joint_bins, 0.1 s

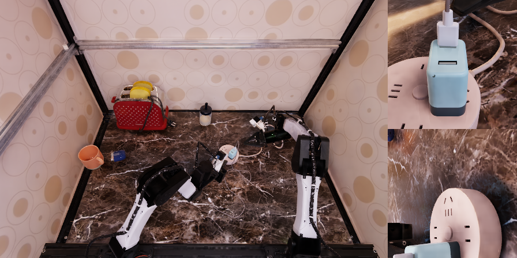R joints -5 142 116 -73 -64 -30, 464 -195 79, 0 90 -44, 33 -42 -85, 0. L joints -47 130 54 61 -1 0, 375 -86 42, 68 -69 -26, -71 -71 0, 0. Camera -124 62 885, 64 0 -77, 0 -100 1

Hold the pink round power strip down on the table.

128 128 128 128 128 128 0 128 128 128 128 127 128 0
